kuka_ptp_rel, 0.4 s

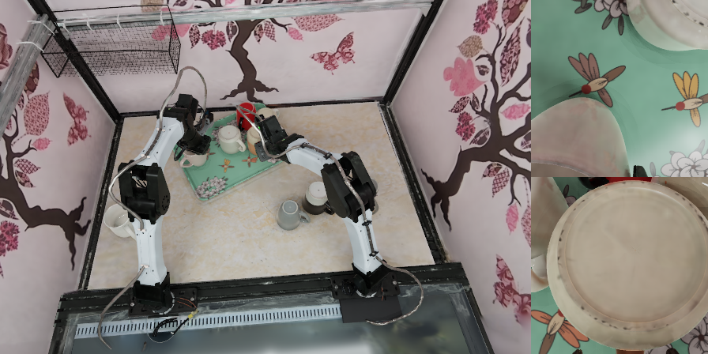R joints 30 125 93 -20 5 6, 492 -39 74, 58 24 -78, 38 -93 0, 45. L joints -12 130 118 -65 5 17, 484 188 96, 20 -11 -97, -48 -88 0, 9. Camera -130 -11 956, 49 -2 -87, -7 -100 -2

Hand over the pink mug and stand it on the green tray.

R: PTP_REL {A1 -0.06, A2 -0.08, A3 -0.72, A4 0.76, A5 -0.19, A6 -0.11}
R: GRIP(0.0)
L: PTP_REL {A1 -0.11, A2 -0.35, A3 -0.41, A4 0.58, A5 -0.30, A6 -0.06}
L: GRIP(45.6)
